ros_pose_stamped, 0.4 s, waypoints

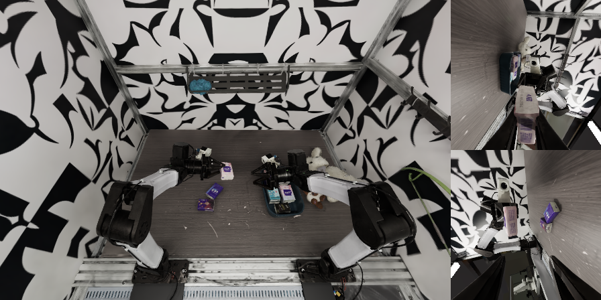R 312 -60 158, 1 98 -22, -9 -21 -97, 63. L 351 80 176, 10 -97 -20, 13 -19 97, 20. Camera -54 65 801, 63 0 -78, 0 -100 0
right_pose: {position: {x: 0.3121, y: -0.0604, z: 0.1580}, orientation: {x: -0.779, y: 0.039, z: 0.026, w: 0.625}}
right_gripper: {position: 0.0629}
left_pose: {position: {x: 0.3510, y: 0.0798, z: 0.1760}, orientation: {x: 0.771, y: 0.083, z: -0.003, w: 0.632}}
left_gripper: {position: 0.0197}

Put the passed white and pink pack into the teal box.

right_pose: {position: {x: 0.3113, y: -0.0431, z: 0.1935}, orientation: {x: -0.726, y: 0.001, z: -0.003, w: 0.688}}
right_gripper: {position: 0.0630}
left_pose: {position: {x: 0.3447, y: 0.0618, z: 0.1963}, orientation: {x: 0.722, y: 0.017, z: -0.002, w: 0.692}}
left_gripper: {position: 0.0086}
